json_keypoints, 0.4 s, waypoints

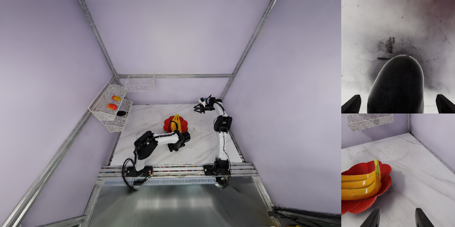R 522 -198 157, 14 95 -27, 97 -19 -16, 42. L 179 15 26, 9 6 -99, 37 -93 -2, 88. Camera -135 64 872, 64 -1 -77, -2 -100 0
{"right": {"points": [505.2, -312.5, 190.3, 491.6, -192.5, 162.4, 551.5, -204.1, 152.3]}, "left": {"points": [167.9, 7.7, 145.1, 199.3, -35.6, 24.8, 159.1, 64.9, 26.9]}}

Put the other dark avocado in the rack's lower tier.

{"right": {"points": [504.9, -312.6, 190.1, 490.9, -192.8, 161.5, 551.5, -204.5, 151.3]}, "left": {"points": [167.9, 7.7, 145.1, 198.5, -33.5, 24.9, 159.9, 62.8, 26.8]}}
